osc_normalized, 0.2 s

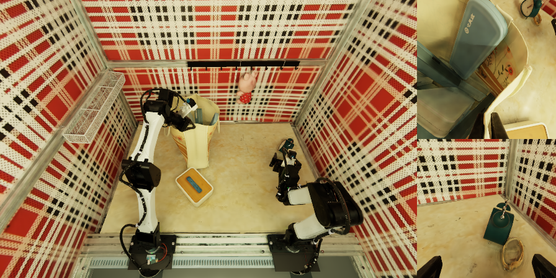R 376 -346 128, 94 -31 -15, -31 -95 1, 89. L 456 137 286, 28 -65 -71, -80 -57 21, 5. Camera -118 57 886, 63 0 -77, 0 -100 -1

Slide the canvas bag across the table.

[0.000, 0.000, 0.000, 0.000, 0.000, 0.000, -1.00, 0.043, -0.102, 0.006, -0.002, 0.010, 0.053, 1.00]
